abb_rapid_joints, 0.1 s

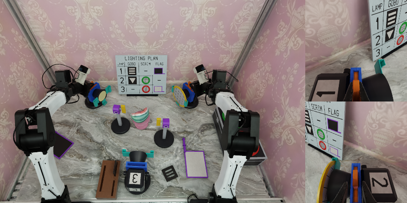R joints -5 115 88 -6 -31 -17, 563 -271 178, 75 44 -50, 49 -87 -2, 22. L joints 7 121 93 -7 30 20, 583 282 160, 76 -42 -50, -49 -87 -2, 8. Camera -127 -39 879, 63 -1 -77, -1 -100 1
T_ROB_R: MoveAbsJ [-5.4,115.1,87.7,-6.0,-30.7,-16.9], vmax, fine, tool0;
T_ROB_R: g_MoveTo 22.5;
T_ROB_L: MoveAbsJ [6.5,120.6,92.6,-6.7,30.1,20.1], vmax, fine, tool0;
T_ROB_L: g_MoveTo 7.6;

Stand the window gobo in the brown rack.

T_ROB_R: g_MoveTo 22.6;
T_ROB_L: MoveAbsJ [6.6,119.9,93.6,-8.5,29.8,20.6], vmax, fine, tool0;
T_ROB_L: g_MoveTo 0.0;
